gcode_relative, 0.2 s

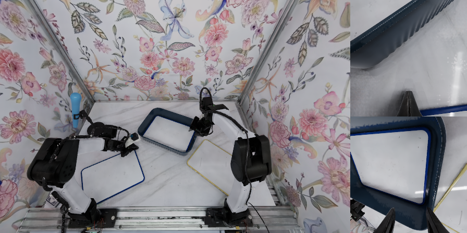R 388 -166 121, 17 37 -91, -39 -82 -41, 41. L 344 169 14, 25 -67 -70, -94 -35 -1, 0. Camera -62 -58 794, 64 -1 -77, -1 -100 0

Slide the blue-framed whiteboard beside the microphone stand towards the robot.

T1 G91 G1 X-1.3 Y1.9 Z0.3 A-0.1 B0.1 C0.3 S40.7
T2 G91 G1 X-0.4 Y-1.9 Z1.0 A-0.3 B-0.2 C-0.4 S0.0
